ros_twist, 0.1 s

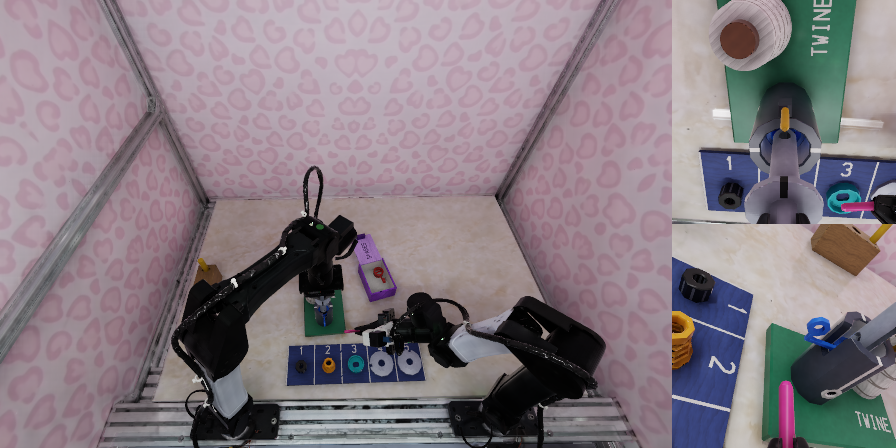R 190 2 82, 15 92 -36, 86 6 51, 6. L 253 99 161, -1 1 -100, 8 -100 -1, 12. Camera -115 61 884, 64 0 -77, -1 -100 -1

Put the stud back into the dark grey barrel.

right_twist: {linear: {x: 0.000, y: 0.000, z: 0.000}, angular: {x: 0.00, y: 0.00, z: 0.00}}
right_gripper: {position: 0.000}
left_twist: {linear: {x: -0.001, y: 0.001, z: -0.006}, angular: {x: 0.00, y: 0.00, z: 0.00}}
left_gripper: {position: 0.000}
